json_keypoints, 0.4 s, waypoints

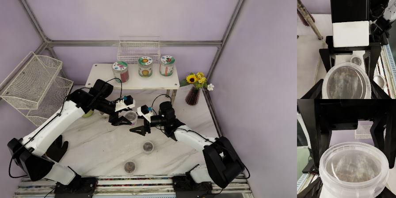R 233 5 252, -3 99 -10, 100 3 -4, 75. L 242 17 297, -1 -76 -65, -100 0 1, 69. Camera -133 -60 885, 64 -2 -77, -2 -100 1
{"right": {"points": [236.3, -113.9, 263.9, 185.2, 4.2, 254.0, 280.2, 6.7, 250.2]}, "left": {"points": [242.5, 108.1, 375.2, 197.5, 16.9, 297.6, 286.1, 17.1, 296.6]}}

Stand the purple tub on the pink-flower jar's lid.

{"right": {"points": [240.5, -110.1, 273.2, 193.7, 9.9, 264.9, 288.4, 9.3, 263.2]}, "left": {"points": [242.9, 108.0, 375.5, 198.7, 17.0, 297.7, 285.3, 16.8, 297.0]}}
